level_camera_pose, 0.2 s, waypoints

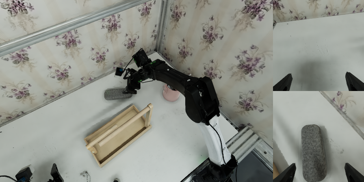R -63 671 460, -68 73 5, 1 -6 100, 89. L -371 662 35, -43 49 76, 89 5 46, 96. Camera 758, 0 85 53, 100 0 0
R484668365432573505501494600089 L407666259457549576589505546096

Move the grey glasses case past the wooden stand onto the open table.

R482671362435576494493501600088
